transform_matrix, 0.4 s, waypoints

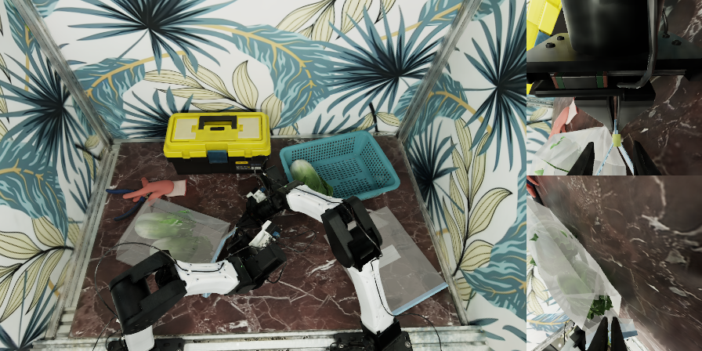R 349 57 60, -20 80 -57, -26 -60 -75, 5. L 306 45 86, 88 16 -44, -27 -59 -76, 32. Camera -97 2 996, 56 -2 -83, -3 -100 1
right matrix: 0.946 -0.257 -0.200 0.349 0.005 -0.603 0.797 0.057 -0.326 -0.755 -0.569 0.060; gripper: 0.005
left matrix: 0.382 -0.272 0.883 0.306 -0.788 -0.595 0.157 0.045 0.483 -0.756 -0.442 0.086; gripper: 0.032

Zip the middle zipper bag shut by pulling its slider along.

right matrix: 0.945 -0.258 -0.201 0.349 0.005 -0.604 0.797 0.057 -0.327 -0.754 -0.570 0.060; gripper: 0.000
left matrix: 0.378 -0.276 0.884 0.310 -0.786 -0.601 0.149 0.046 0.490 -0.750 -0.444 0.082; gripper: 0.034
